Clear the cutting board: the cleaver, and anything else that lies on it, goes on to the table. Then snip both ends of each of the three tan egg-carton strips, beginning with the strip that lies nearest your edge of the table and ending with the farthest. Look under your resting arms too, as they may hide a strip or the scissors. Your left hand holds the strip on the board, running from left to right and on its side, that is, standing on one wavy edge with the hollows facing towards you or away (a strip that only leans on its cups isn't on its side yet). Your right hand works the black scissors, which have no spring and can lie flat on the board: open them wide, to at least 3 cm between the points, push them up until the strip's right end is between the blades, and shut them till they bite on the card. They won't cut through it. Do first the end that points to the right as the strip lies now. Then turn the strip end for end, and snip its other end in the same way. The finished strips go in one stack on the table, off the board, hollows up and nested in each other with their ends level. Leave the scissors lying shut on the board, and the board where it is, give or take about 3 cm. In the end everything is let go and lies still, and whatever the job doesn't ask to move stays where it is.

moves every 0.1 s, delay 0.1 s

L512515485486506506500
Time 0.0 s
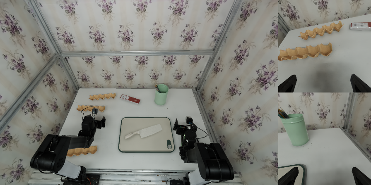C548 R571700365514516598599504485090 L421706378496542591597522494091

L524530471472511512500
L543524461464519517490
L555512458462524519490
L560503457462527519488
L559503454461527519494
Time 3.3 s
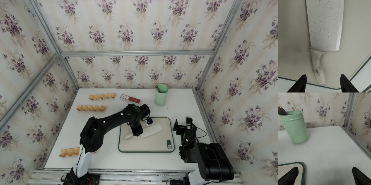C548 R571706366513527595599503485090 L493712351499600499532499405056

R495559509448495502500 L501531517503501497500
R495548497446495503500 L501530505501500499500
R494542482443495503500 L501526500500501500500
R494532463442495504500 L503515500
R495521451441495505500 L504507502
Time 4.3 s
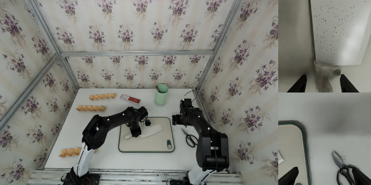C548 R568707361501598521600501493090 L490724353499600498531499405056

R498474463477499503500 L502500500
R500487474485500502500
R500495481489500501500
R499499485491499501500
R499499489494499501500
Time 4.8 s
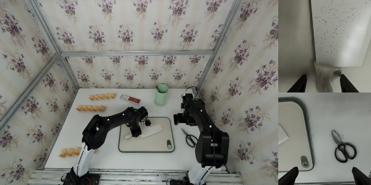C548 R567700354499600505600501493090 L491724353499600499531499405056

R499498492495499501500
R499497493496499501500
R500498495497499501500
R500499496
R500500497
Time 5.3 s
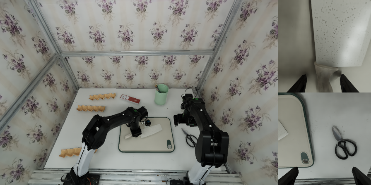C548 R567700352498600502600502494090 L491724353499600499531499405056

hold
hold
hold
hold
R509506502504488499488 L500499500500499500477
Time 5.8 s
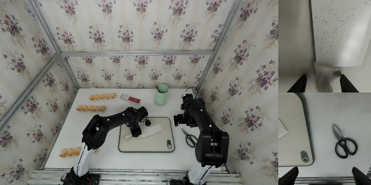C548 R567700352498600501600502494090 L491724353499600499531499405056

R517513504509475499488 L501499500500499500477
R530523495510465498474 L501499500500500500465
R537527486512459498480 L501499501500500500476
R540526483512460498469 L501499501500499500477
R539525483512462498479 L501499501500499500482
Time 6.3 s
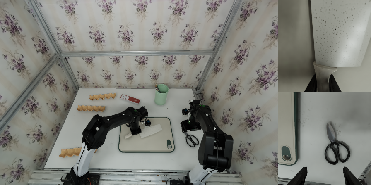C548 R579710344496600504597503526050 L491724353499600499531499405019

R530525490510472498484 L500499500500500500482
R521524494508480498495 L498499499499500501482
R508522497505489499500 L497492497
R499522497502495501500 L495484495498500502490
R496516498 L500473490499502501490
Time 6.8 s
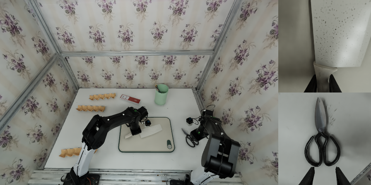C548 R589720338495600508589501545035 L491724353499600498531499405019

R496511498 L505463487501503499490
R497506499 L516468468503509496490
R496504499 L525473450505513494490
R496504498 L525482433504516495490
R496504497 L523491427503517496490
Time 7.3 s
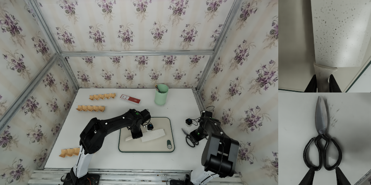C548 R588721339495600508589501546035 L495717337498600498518499402019

R497504497 L521498434502515496490
R498502499 L521500441503514494490
L518508463503509494490
L514516480503505494490
L506518496501500496490
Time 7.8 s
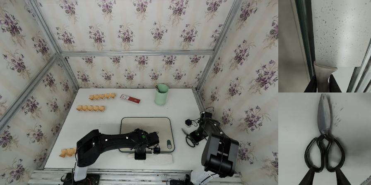C548 R588722338494600508589502546035 L500722312497600499495499400019

L499519500500498499490
L499513501
L500509501
L501506501
L500505501
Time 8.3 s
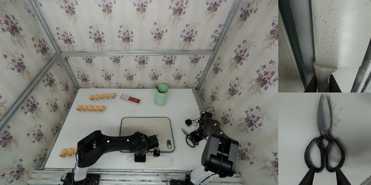C548 R588722338494599508589502546035 L500725312498600499496499400019

L500504501
L499504501
L500504501
L499503501
L499502501
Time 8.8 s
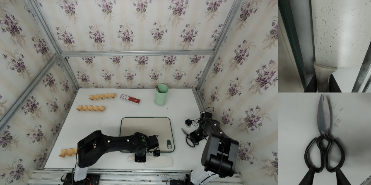C548 R588722338494599508589502546035 L500726312498600499497499400019

hold
hold
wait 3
R501504499495500496500 L500499500500501500514
R502509499490501492500
R502513502492500493500 L500499500501501500524
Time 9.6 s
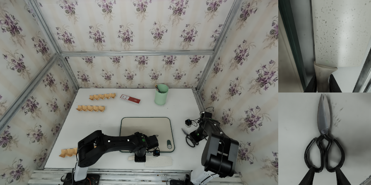C548 R587723338496600506589501547035 L500726312499600499497498400031

R502516506496500496500 L500500500501501500513
R503515502498501498500 L496500499500501502508
R502516499498502499500 L493500498499501503500
R501514496497502499500 L492485497499500503500
R501512495497502499500 L492470498500499503500
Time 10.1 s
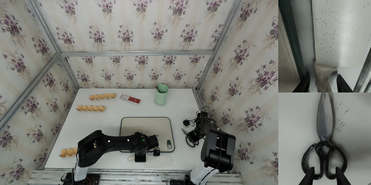C548 R587727339497600502588501547035 L500726312498600498497498400044

R501508497497501499500 L480464506500492501500
R502507498 L471460515502485497500
R502506497498501499500 L451466523502478497500
R502506498 L435476524501475500500
R501505498 L427484521499475502500
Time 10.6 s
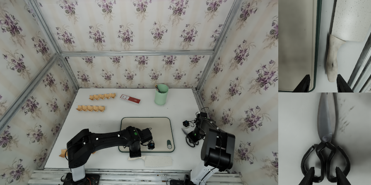C548 R587728338498600501588502547035 L484715320500600499520499402044

R501504498 L425486520499476503500
R500502498 L427485519499477502500
L428485519499478502500
L429486519500478501500
L430486519500478501500
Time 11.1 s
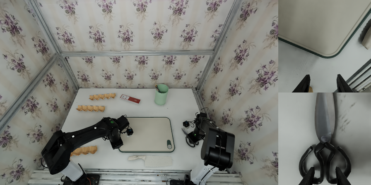C548 R588729338498600500589501546035 L457711331500600498551498414044

L445489515500482501500
L461491512501486500500
L480495504500494501500
L491496499
L496496497
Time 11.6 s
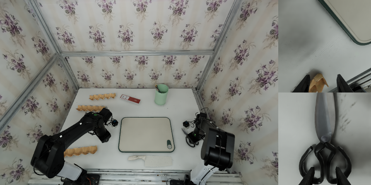C548 R587729338498600500589502546035 L442709337501600499568499427044

L497496496
L498496497
L498496497
L498497498
L499498499
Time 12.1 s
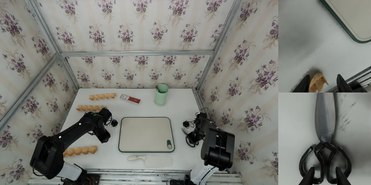C548 R587729338498600500589502546035 L442708337500600498567499426044

hold
hold
hold
hold
R500500500500500500477 L487500494495512496500
R500500500500500500477 L474499487490524492500
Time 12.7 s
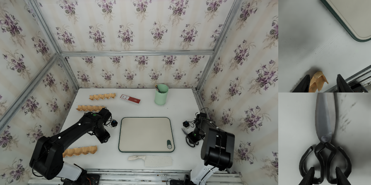C548 R587729338498600500589502547024 L441708336500600498566498425044

R500500500500500500476 L451499483484530490500
R500500500500500500488 L438499479481534488500
R499500498499500500493 L431499478478534489505
R499500496498500500494 L430498480476534489505
R497493492496501501494 L431496483476534489500
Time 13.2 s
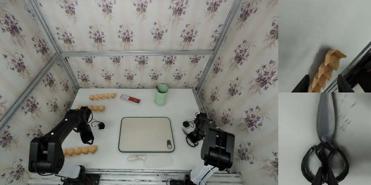C548 R587729338498600500588502547008 L414707332507597476543476413049

R496486489495501502494 L430495483475533490500
R492473492496502501494 L430495483475531491500
R490460499499502500494 L431496484475529492500
R469464513504499498494 L446502486479522493500
R450475519506497498494 L461508487483516494500
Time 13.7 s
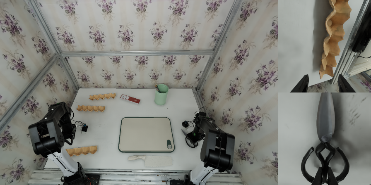C548 R583722337498600497588503547008 L385707331502588453516453413049

R431490515504493499494 L484513482485508493500
R427497511501493500494 L498516480487502492500
R428498509501494500494 L503511483490500493500
R428499509501494501494 L505508486492500494500
R429500514502493501494 L504505491494500496500
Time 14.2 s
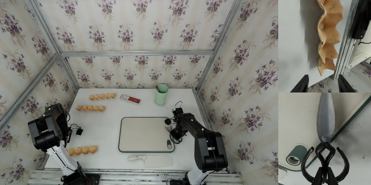C548 R553721340499600498578502563008 L380711328503583444508444417049

R429500518503492501494 L504504492494500496500
R446503518503494502494 L504504492494499496500
R462506517504496502494 L504504492494499496500
R482509512503499502494 L504503492495499497500
R494510510 L503500493496500497500
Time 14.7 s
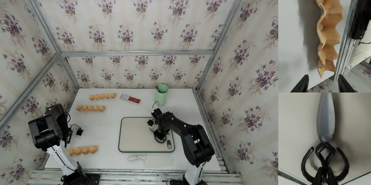C548 R532724342499600499569501572008 L381712327504581442508442419049

R498506508502501501494 L503498495497500498500
R500504504500501501494 L502498497
R501503503499501500505 L501499498
R500502503
R499502503500501501518
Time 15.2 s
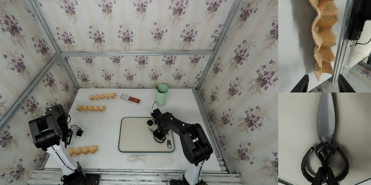C548 R532726343499600499570501572008 L381712326506580440507440421049

R499501505501501501517
R500502504501501501515
R499504503500501501505
R499504502
R500504502
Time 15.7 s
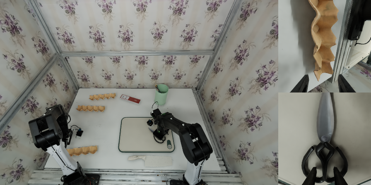C548 R532726343499600499570501572028 L381712326506580440506440421049

R500504501
R499503502
R499503501
R499503501
R500502501
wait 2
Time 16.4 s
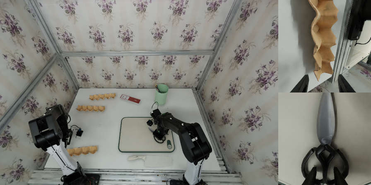C548 R531727344498600499570502572028 L381712326506580440506440421049

hold
R501502501 L499509502502500501500
R501503501501500500500 L497517503503500501500
R503504498501499500507 L497525498503500501500
R505503496501499500507 L498529494503500501500
R506503492500499500518 L500525491501500501491
R508503489499498499514 L501520492500500501491
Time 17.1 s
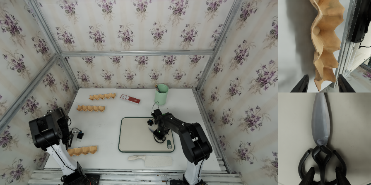C548 R532727345497600502571501571041 L382719322507579439506439421046

R509503485498498499516 L500513497501500501494
R511503482497497498509 L498508500
R512503480496497498514 L497505502
R513504480496497498509 L497504502
R514504479496497497513 L498504502
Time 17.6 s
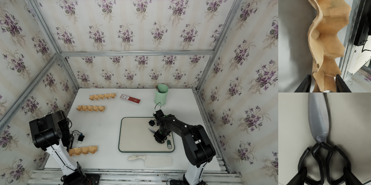C548 R534727343496600504571500570065 L382721321508579439506438422040

R514503478496497497509 L498503502
R515503478495497496514 L499503501
R515503478495496496509 L499502501
R514503479496496497509
R513503480497496498500
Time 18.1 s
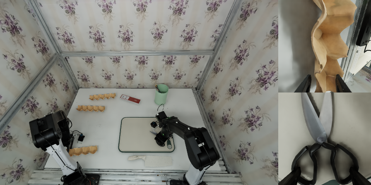C548 R537727340495600504571501570083 L382722321507580440507439421040

R510501484500497501500
R506498488502497504500
R504497491502498502500
R502497495
R497497500500499500493
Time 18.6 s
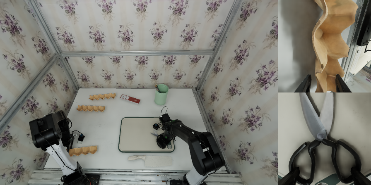C548 R539727337492600506571502570086 L382722321507580440507440421040

R494497502499499499493
R492496506500499499491
R490496510500499499495
R491496508
R493496506501498500500
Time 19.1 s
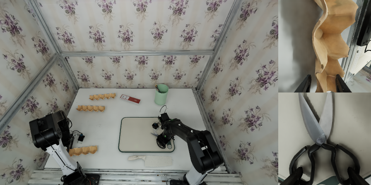C548 R538727339493600505571502570075 L382722321507580440507440421040

R496496503
R496496503
R496496503
R496496503
R497496503
R498497502
hold
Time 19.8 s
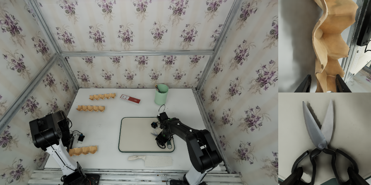C548 R537727340492600506571501571075 L382722321507580440507439421040

hold
hold
hold
hold
L500500500500500500488
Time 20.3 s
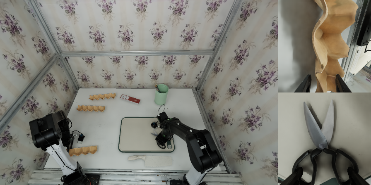C548 R537727339492600505571502571075 L382722321507580440507439421040

L500500500500500500488
L500500500500500500484
L500500499500500500490
L500500499500500500489
L500500500500500500493
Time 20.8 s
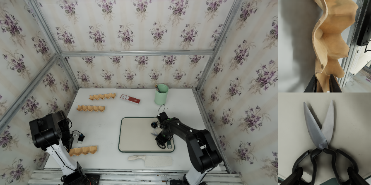C548 R537727339492600505571502571075 L382722321507580440507439421017

L500500500500500500492
L500500499500500500495
L500501500500500500488
L500501500500500500489
L500501501500500501490
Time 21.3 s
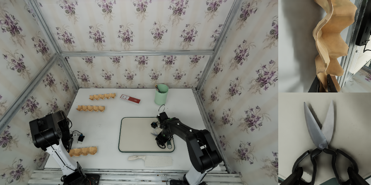C548 R537727339492600505570502571075 L382722321507579439506439421010

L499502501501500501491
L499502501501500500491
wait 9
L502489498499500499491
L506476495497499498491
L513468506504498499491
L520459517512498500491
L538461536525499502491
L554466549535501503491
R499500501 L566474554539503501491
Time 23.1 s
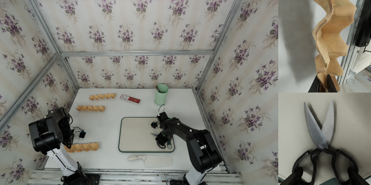C548 R537727339492600505570502571075 L389713330501590457505457410010

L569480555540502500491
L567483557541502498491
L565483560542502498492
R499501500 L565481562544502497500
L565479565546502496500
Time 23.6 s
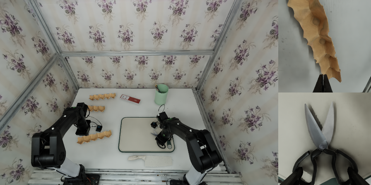C548 R536726340492600506570501571075 L416709348497600505491505401000

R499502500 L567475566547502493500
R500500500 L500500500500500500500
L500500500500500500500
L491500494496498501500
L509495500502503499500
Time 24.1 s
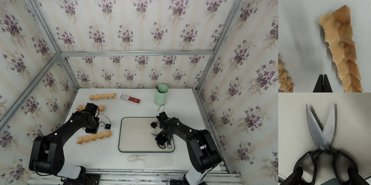C548 R536726340492600506570501571075 L425710354498598521487521403000

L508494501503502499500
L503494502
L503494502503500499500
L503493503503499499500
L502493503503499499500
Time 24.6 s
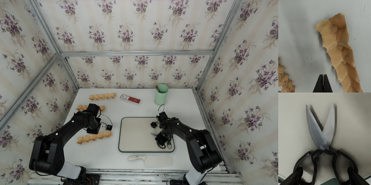C548 R536726340492600506570501571075 L427710353498598521485521403000

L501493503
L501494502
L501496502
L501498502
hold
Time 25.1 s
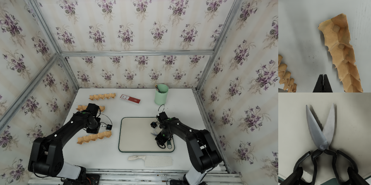C548 R536726340492600506570501571075 L427709354499597523486523404000

hold
L491498487488497499514
L481497473477493499511
L468493468466487498526
L458494463459483497517
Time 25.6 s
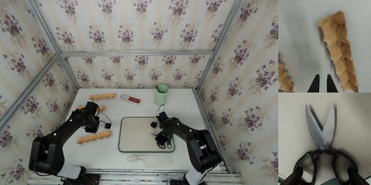C548 R536726340492600506570501571075 L422706353498599513492513401019

L455494466459482495528
L457494468461482493519
L467501476470486493516
L476508483478490493507
L490515481485496494500
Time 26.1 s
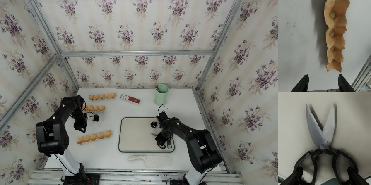C548 R536726340492600506570502571075 L404705351503598479519479404052

L499519480489499495500
L504514482492501496500
L504511485493502496500
L503506491495502496500
L503505491495502497500
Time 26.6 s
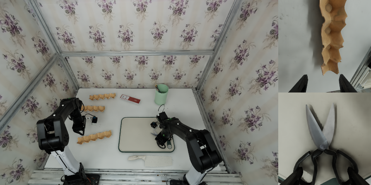C548 R536726340492600506570502571075 L403708349505597474520474406052

L503505490495501497500
L503505490495501497500
L503504491495501497500
L502503492496501497500
L501502493496500498500
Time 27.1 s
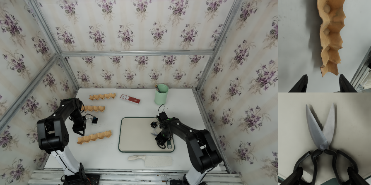C548 R536726340492600506570502571075 L404709348507596472519472406052

L500501494497500499500
L500500496
hold
hold
hold
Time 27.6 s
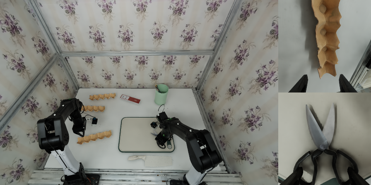C548 R536726340492600506570502571075 L404709347507595470518469407052

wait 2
L497508502
L494516503501499502500
L495525501
L496530501503499502500
L497527499502500502487
L498522499501500501487
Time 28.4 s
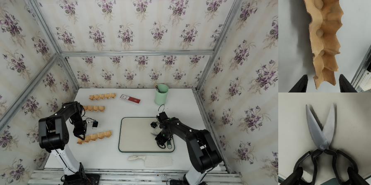C548 R536726340492600506570502571075 L404717343509594466519465408047

L497513503502500502493
L497507506503500502500
L496503508503500502500
L497502507503500502500
L497502506502500502500
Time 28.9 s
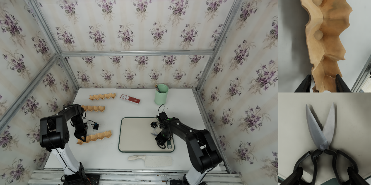C548 R536726340492600506570502571075 L404720342509593465519464409040

L497501506503500502500
L497501505
L497500504
L498500503
hold
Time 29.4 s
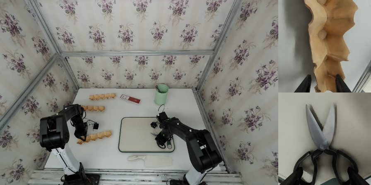C548 R536726340492600506570502571075 L403721343508594467519466408040

hold
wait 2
L500499501500500500490
L500499501500500500490
L500499501500500500490
L500499501500500500495
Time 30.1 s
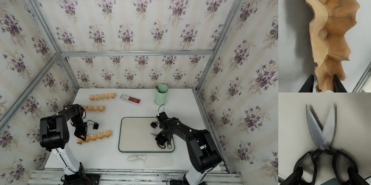C548 R536726340492600506570502571075 L403721343507594467519467408029

L500499500500500500494
hold
L500500500500500500494
L500500500500500500495
L500500500500500500494
